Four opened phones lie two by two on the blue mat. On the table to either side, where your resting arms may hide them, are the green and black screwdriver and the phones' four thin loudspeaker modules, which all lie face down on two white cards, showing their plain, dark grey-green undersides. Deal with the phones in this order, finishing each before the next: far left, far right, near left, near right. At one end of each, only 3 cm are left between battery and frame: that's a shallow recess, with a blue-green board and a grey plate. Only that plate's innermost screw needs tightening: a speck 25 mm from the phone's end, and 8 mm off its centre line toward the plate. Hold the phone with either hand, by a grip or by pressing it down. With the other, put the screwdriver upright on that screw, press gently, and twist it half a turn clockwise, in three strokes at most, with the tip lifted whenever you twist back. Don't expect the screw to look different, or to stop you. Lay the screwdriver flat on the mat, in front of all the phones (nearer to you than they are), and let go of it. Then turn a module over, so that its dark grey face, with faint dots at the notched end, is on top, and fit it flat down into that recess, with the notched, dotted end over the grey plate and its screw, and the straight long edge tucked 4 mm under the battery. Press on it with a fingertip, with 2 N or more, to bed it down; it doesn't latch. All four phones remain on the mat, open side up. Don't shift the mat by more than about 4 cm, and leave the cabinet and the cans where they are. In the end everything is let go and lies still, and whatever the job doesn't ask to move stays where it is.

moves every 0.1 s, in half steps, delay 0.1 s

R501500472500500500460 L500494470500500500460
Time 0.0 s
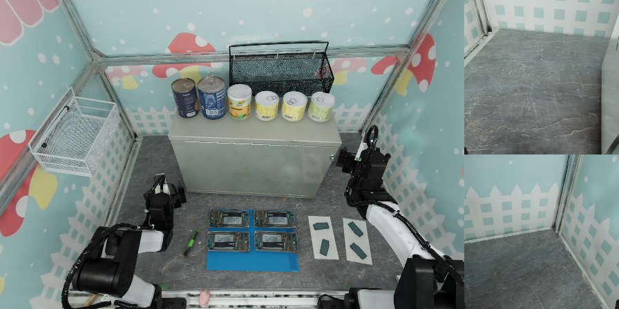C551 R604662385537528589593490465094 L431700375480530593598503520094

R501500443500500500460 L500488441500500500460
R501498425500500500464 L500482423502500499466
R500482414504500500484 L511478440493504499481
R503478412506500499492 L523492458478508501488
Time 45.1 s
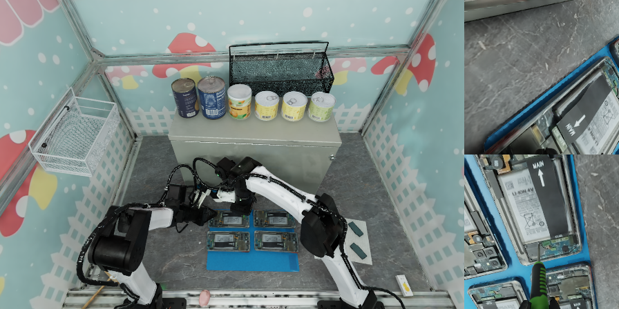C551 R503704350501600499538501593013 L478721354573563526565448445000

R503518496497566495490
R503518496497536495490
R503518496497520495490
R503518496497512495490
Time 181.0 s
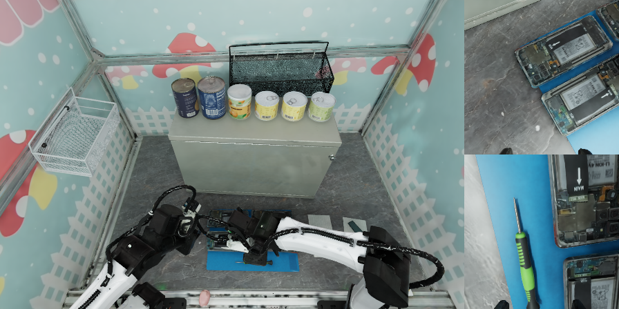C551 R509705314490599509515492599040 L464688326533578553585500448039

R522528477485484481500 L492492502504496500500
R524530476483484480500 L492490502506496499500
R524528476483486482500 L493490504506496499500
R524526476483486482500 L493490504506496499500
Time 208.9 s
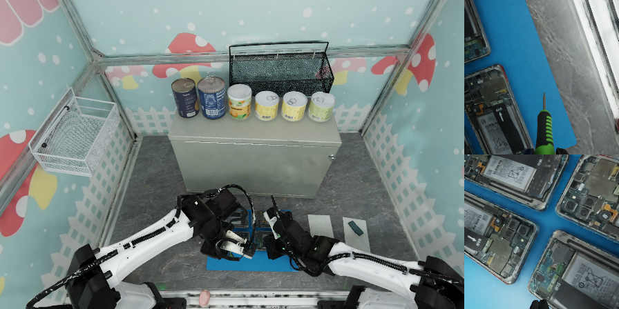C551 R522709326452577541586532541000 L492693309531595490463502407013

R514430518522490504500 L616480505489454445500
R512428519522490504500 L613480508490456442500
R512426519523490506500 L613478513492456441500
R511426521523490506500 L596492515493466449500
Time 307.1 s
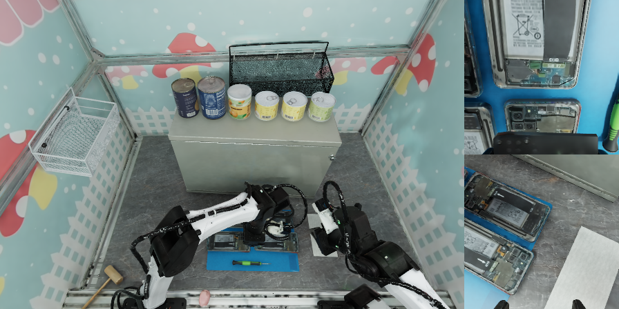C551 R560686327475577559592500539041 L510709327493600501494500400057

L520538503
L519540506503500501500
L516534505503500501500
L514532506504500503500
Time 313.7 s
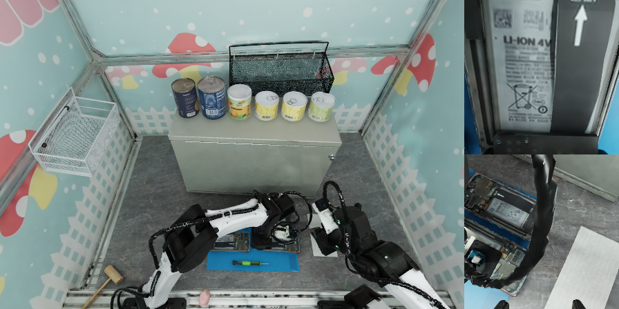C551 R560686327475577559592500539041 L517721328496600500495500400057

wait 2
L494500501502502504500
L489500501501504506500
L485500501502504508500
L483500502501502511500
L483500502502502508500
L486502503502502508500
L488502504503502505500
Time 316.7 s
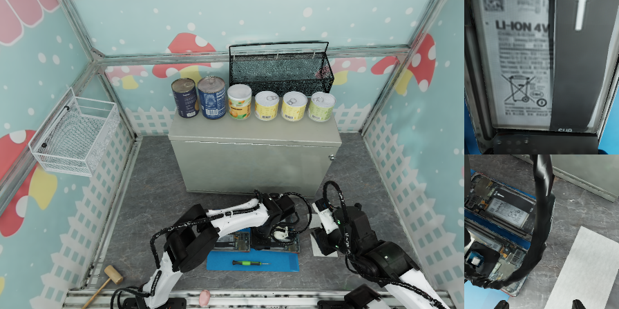C551 R560686327475577559592500539041 L516722328493600501493500400057

L512502496496498493500
L509502495496498493500
L507502496497500495500
L504502498
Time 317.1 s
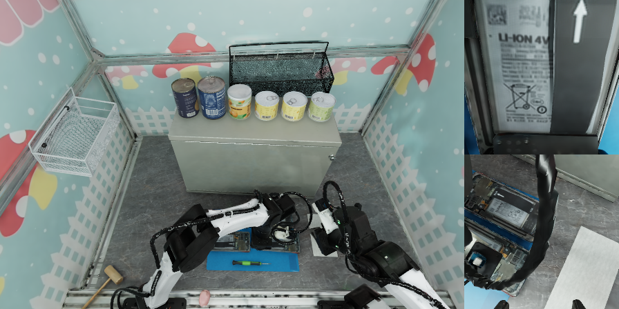C551 R560686327475577559592500539041 L517722328495600500493500400057

hold
hold
hold
hold
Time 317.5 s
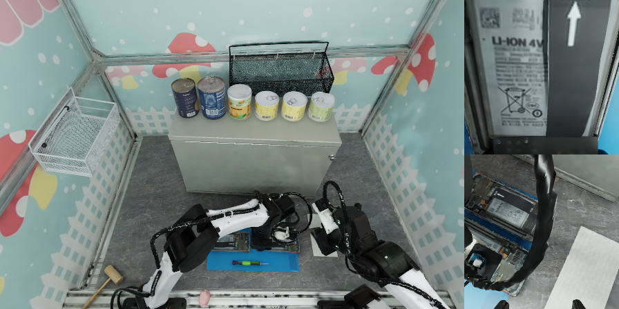C551 R560686327475577559592500539041 L517722328495600499493499400057

hold
hold
L499498503
L499498503502500499500
L502498504
hold
L499496503
L499496503
L501496502
hold
hold
L499498503
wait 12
L502498504
L500498504503500501500
L500498504
L502498504
L502498504
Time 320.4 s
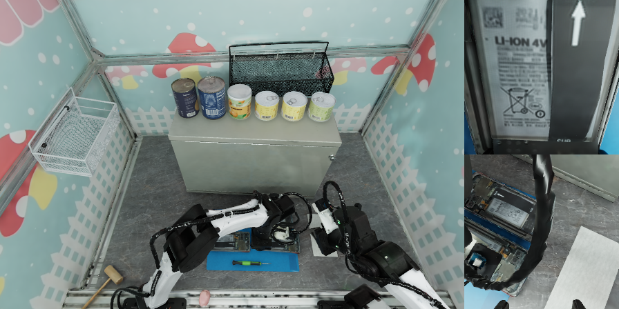C551 R560686327475577559592500539041 L517722328496600500493500400057

L502498504
L504498503
L504498503
L505498502
L504498503
L503498501
hold
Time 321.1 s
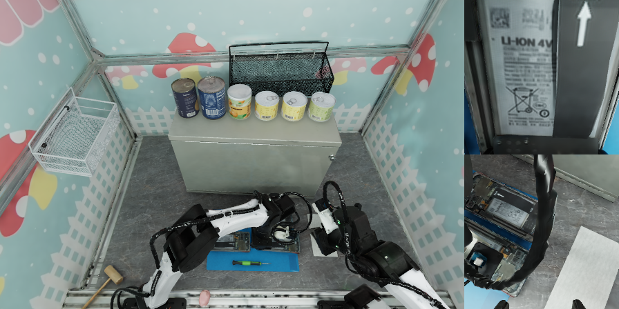C551 R560686327475577559592500539041 L517722329496600501493501400057

hold
L504500498
L504500495497498499500
L503500496
L500502496
L499504494
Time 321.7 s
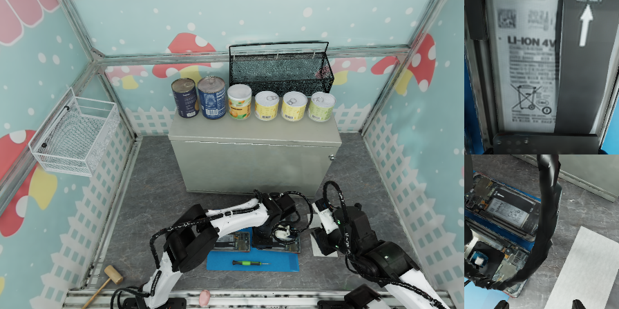C551 R560686327475577559592500539041 L518722329497600502493501400057

L499506494
L499506494
L499506494
L497506495
L499506494
L499506494
L498504496
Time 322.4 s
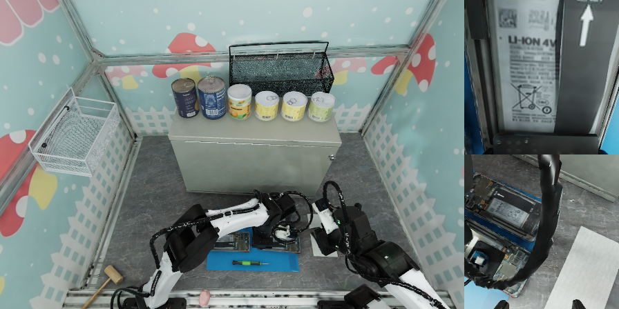C551 R560686327475577559592500539041 L518722329497600501493501400057

L498504496
L498504496
L499504498
L497504499
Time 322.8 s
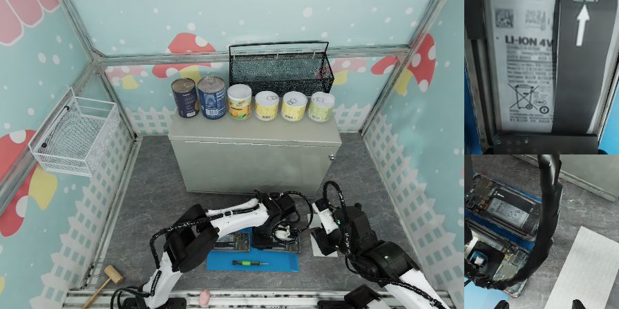C551 R560686327475577559592500539041 L518722328497600500494500400057

L497504499
L497504499
L497504499
L497504499
L497504499
L497504499
L497504499
L498504501
L497504499
L497504499
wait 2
L494498501502502504500
L489494501502504508500
L483488502501504511500
L478484505502504512500
L482482509505502509500
L487484509506502508500
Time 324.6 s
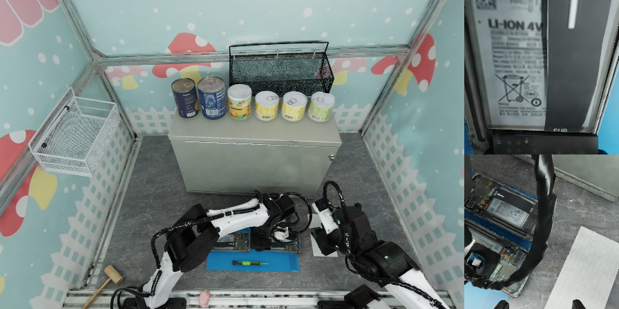C551 R560686327475577559592500539041 L516722327493600499493498400057

L496488509506502503500
L502492508505502502500
L505494509
L507496510505502497500
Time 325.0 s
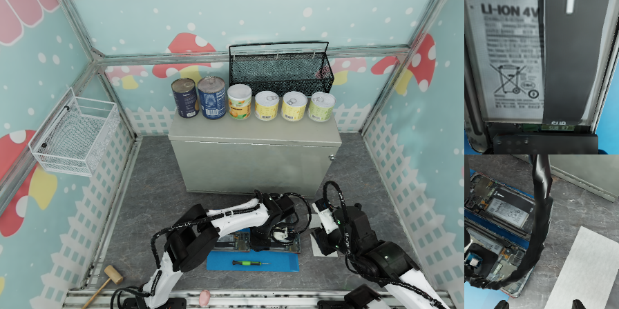C551 R560686327475577559592500539041 L515722327491600499493498400057

L507498510
L510498511505502497500
L509498509
L509498509
L509498509
L509498509
L507498510
L507498510
L506498508
L506498508
L506498508
L506498506
L505498504
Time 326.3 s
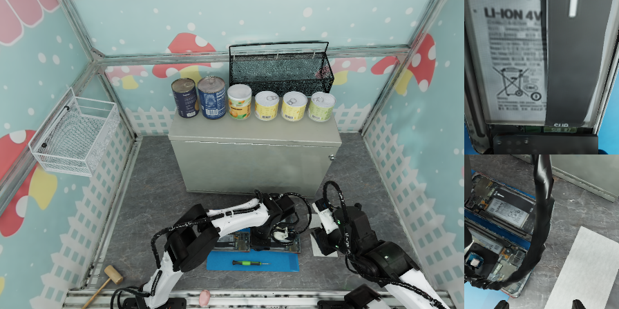C551 R560686327475577559592500539041 L516722328492600500492499400057

L500496500
L499494498
L499494498
L499496498
L499496498
L496496497
L496496497
L496498497
L496498497
L496498497
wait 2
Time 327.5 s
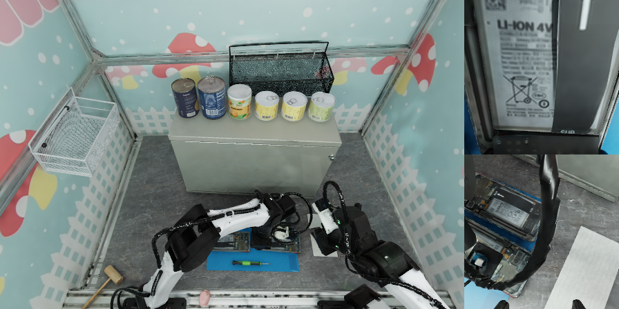C551 R560686327475577559592500539041 L516722329492600501492501400057

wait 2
L504498498499500498500
L506498499498500496500
L508498498
L511498499499500494500
L512498498498500492500
L515498499497500490500
L517498498497500490500
L515498499498500492500
L513498500498500492500
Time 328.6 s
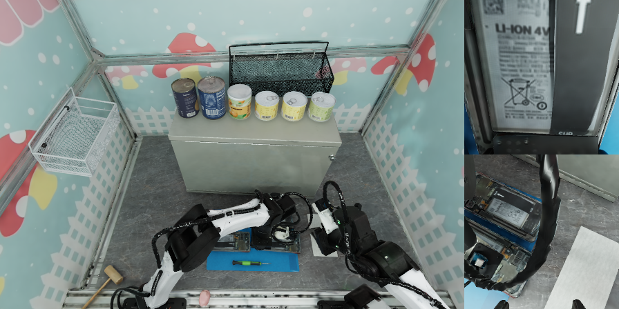C551 R560686327475577559592500539041 L517722329493600501492500400057

L513498500498500492500
L513498500498500492500
L512498501499500494500
L509498500
L507498501
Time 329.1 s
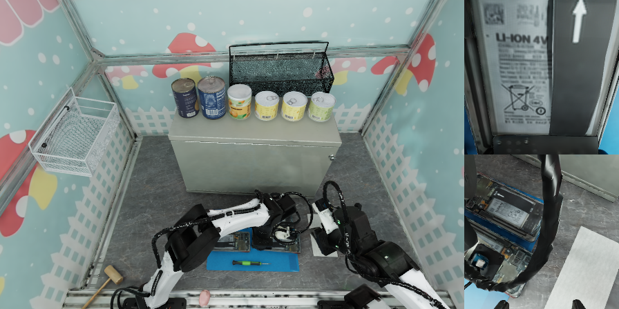C551 R560686327475577559592500539041 L518722328495600500492500400057

L504498500
hold
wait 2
L502498499499500498514
L502498499499500498508
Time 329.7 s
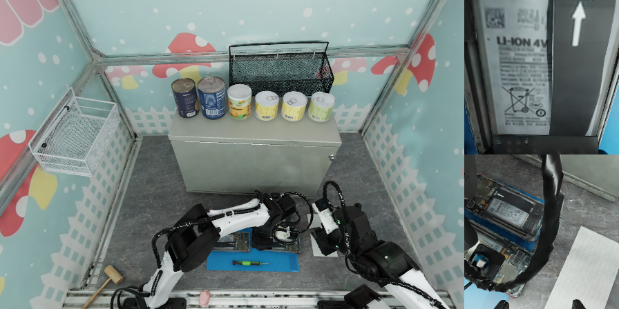C551 R560686327475577559592500539041 L518722328495600500492499400059

hold
hold
hold
L496498502
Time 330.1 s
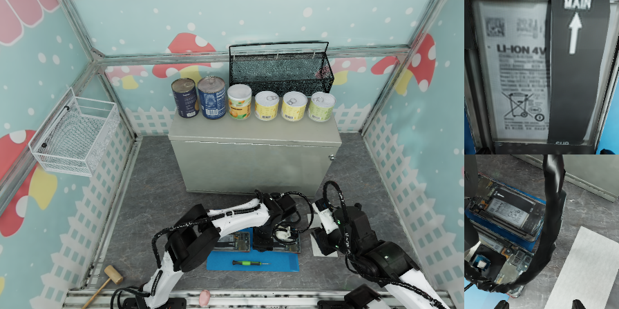C551 R560686327475577559592500539041 L519722328497600499492499400065

L496498502
L495472503
L493446504
L480420504503498501460
L469404505503500501460
L467430502502500504460
L472464503501500506474
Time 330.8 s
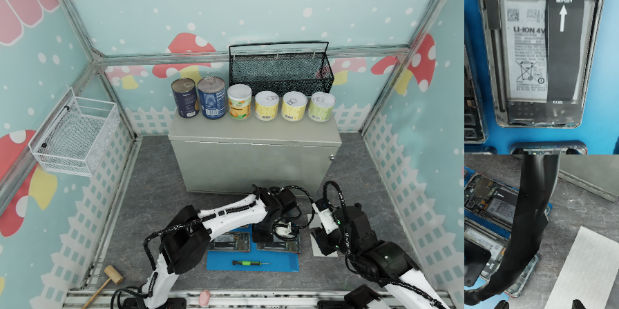C551 R560686327475577559592500539041 L518711328499600501492501400020

L480494501499500507486
L487504500499500507500
L488504504499498507500
L490504503499498507500
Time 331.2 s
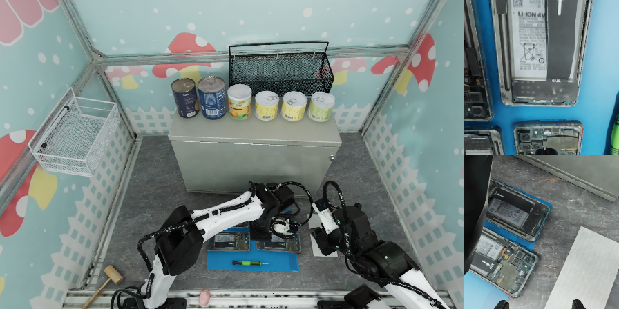C551 R560686327475577559592500539041 L516708328499600501491501400000

L491504505
L496504505
L497506504
L499508503
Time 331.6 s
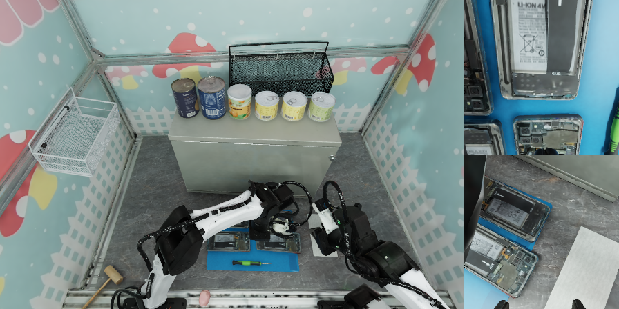C551 R560686327475577559592500539041 L515707328497600501492500400000

L501508502
L500510500
L500508500
L500504500
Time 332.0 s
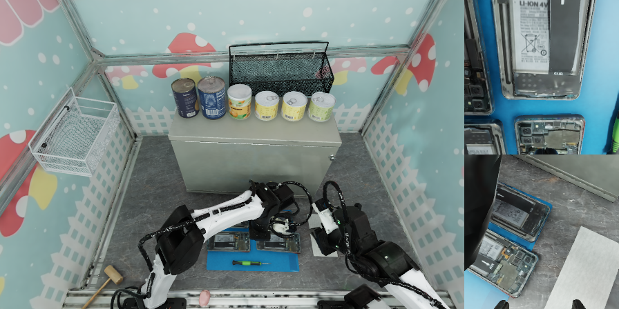C551 R560686327475577559592500539041 L515708329496600501492500400000

hold
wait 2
L504522495511500503500
L508542494521500509500
L505544493519498510500
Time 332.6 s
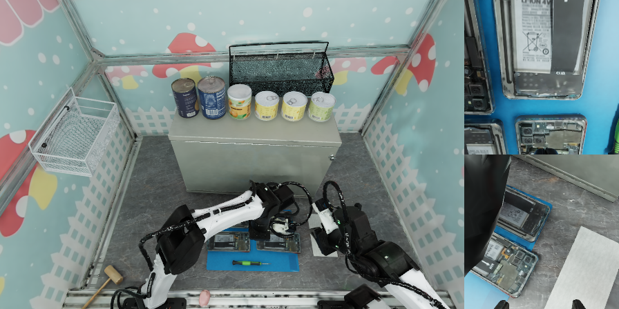C551 R560686327475577559592500539040 L514709329495600502492502400000

L512544493514500509500
L510542502508498507500
L506540503506498506500
L505536502505498504500
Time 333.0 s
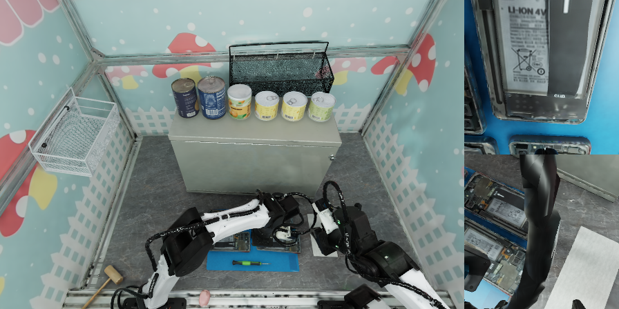C551 R560686327475577559592500539040 L516716328490599508492507401000

L506528499
L507524496
L508524494503500496500
L507526492
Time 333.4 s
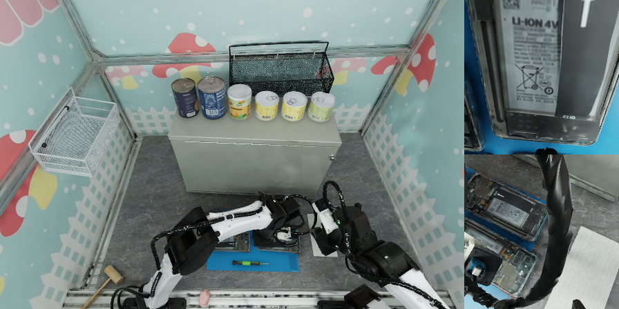C551 R560686327475577559592500539040 L517719329489599509493508401000

L509524491500502496500
L511522492499502494500
L509518491
L506516490
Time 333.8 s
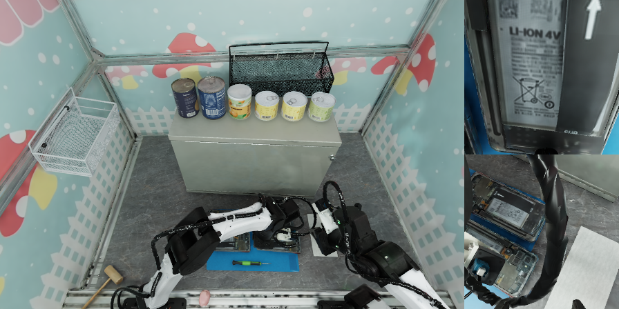C551 R560686327475577559592500539040 L517721329491599510493509401000

L505512488
L502512487
L501512488
L501512488
L501508488
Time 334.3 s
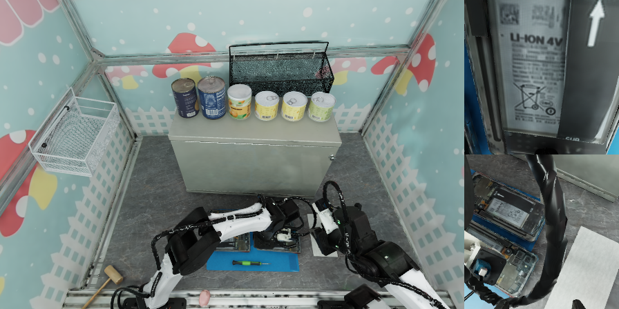C551 R560686327475577559592500539040 L517722329491599510493510401000

L502506490
L503504492
L503504492
L506474494
L512446496
L515432499
L502420504502496490500
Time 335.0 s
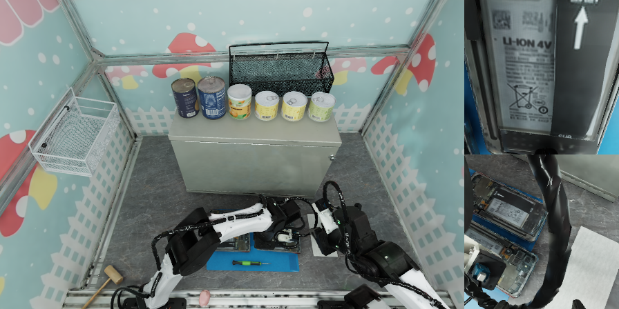C551 R560686327475577559592500539040 L519720329492599510492509401000

L478422505501490486500
L454424502504484473540
L446416504506480460540
R500500500498500501540 L445420511511476451540
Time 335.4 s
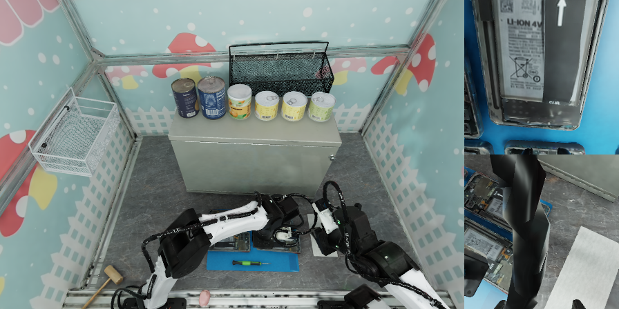C551 R560686327475577559592500539040 L515713326496600508495508400027

R500500500500500500540 L457428516514476445540
R500500500500502500535 L464438517513478443540
R501500502500502500514 L465440516515478442527
R500500500500500500508 L469438519514478441511
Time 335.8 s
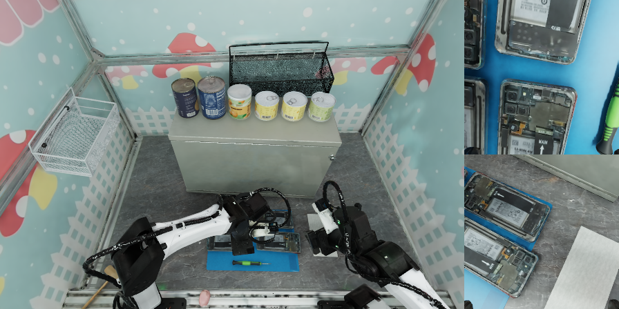C551 R560686327475577559592500539089 L502707325515598511509509401086

L469434519516478440500
L469434519516478440500
L466432518517480441500
L465432516515480442500
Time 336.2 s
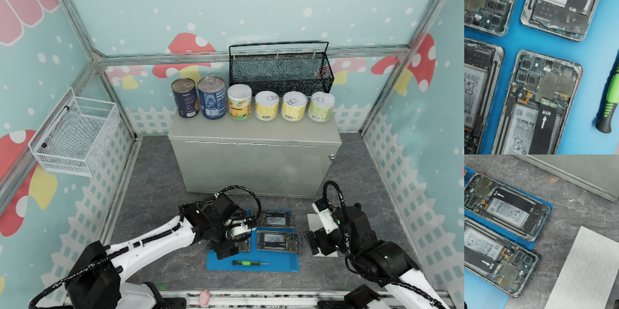C551 R560686327475577559592500539093 L492703324535592517524509403092

L464432517515482442500
L466434513517484446500
L473438512515486451500
L482442509516492458500
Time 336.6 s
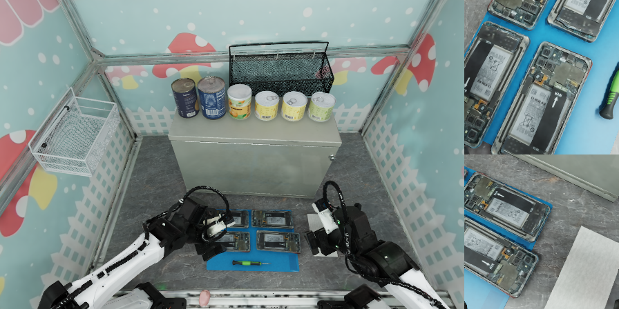C551 R560686327475577559592500539093 L482698324552581526538506408092

L495450512513496468500
L498456510513498473500
L497456511514498475500
L492458511514496475500
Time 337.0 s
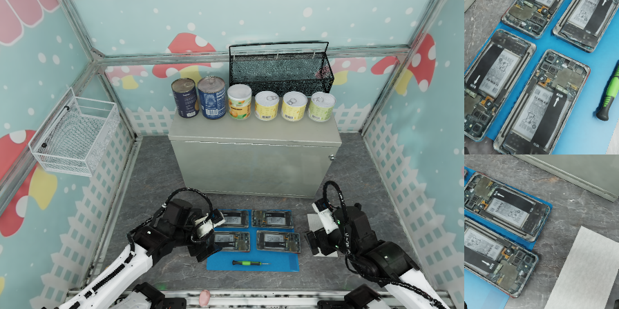C551 R560686327475577559592500539093 L479695324560574530542502409092

L493456513515496476500
L495456512516498478500
L495458512514498479500
L492458511514498479500
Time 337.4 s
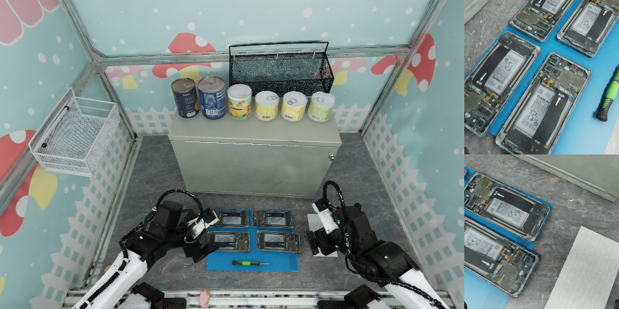C551 R560686327475577559592500539093 L476694323564570532546499411092

L497462511516500483500
L503466510516502487500
L506468508515504490500
L507468512516504492500
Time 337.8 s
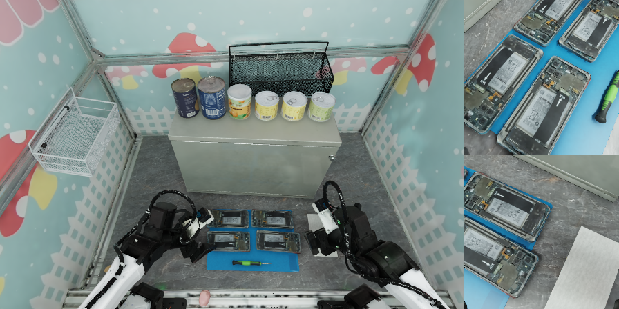C551 R560686327475577559592500539093 L475693323566567534548497412092

L507468512516504492500
L507468512516502492500
L504472512514502493500
L503478510509502495500
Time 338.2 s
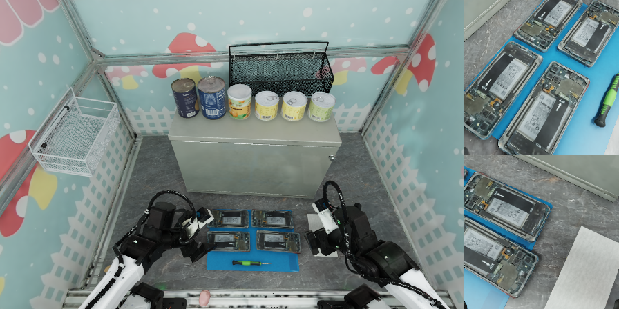C551 R560686327475577559592500539093 L475691324568564535547499412092

L501488506
L502492504
L502494504
L502494504
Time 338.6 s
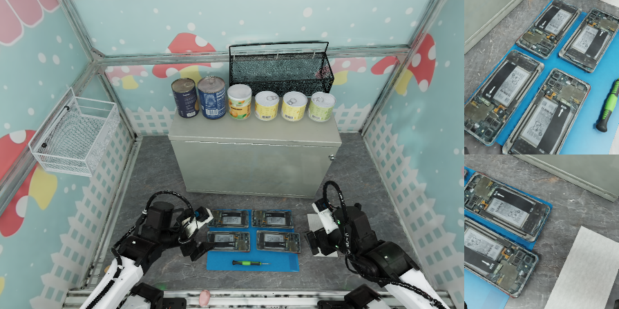C551 R560686327475577559592500539093 L475690324570562536546500411092

L502494504
L500494504
L501496502
hold
hold
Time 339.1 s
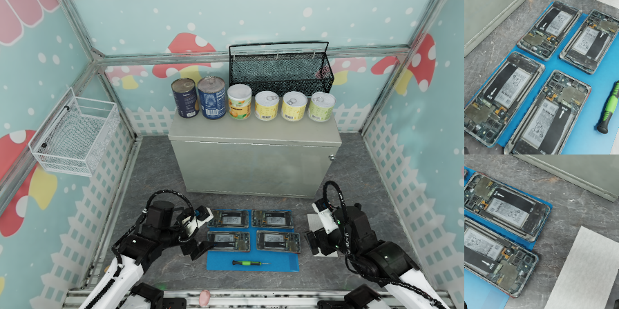C551 R560686327475577559592500539093 L476689325570562536546500411092

hold
hold
hold
hold
